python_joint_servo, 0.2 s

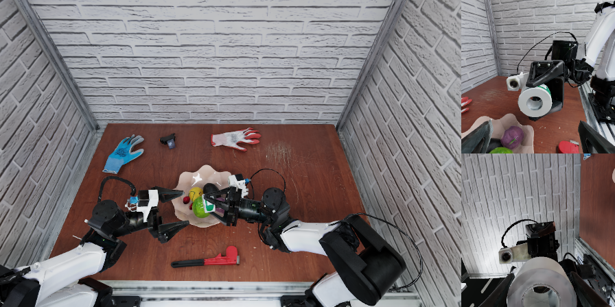R joints 36 85 26 63 -44 98, 233 5 220, 17 98 4, -9 6 -99, 52. L joints -20 65 14 56 54 -4, 211 78 228, 26 -96 5, -97 -26 0, 88. Camera -118 -48 870, 63 -1 -77, -1 -100 1
right.servo_j([0.630, 1.485, 0.450, 1.108, -0.775, 1.708])
right.gripper.move(0.052)
left.servo_j([-0.353, 1.127, 0.238, 0.981, 0.939, -0.069])
left.gripper.move(0.088)

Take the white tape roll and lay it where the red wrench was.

right.servo_j([0.633, 1.464, 0.425, 1.180, -0.762, 1.709])
right.gripper.move(0.031)
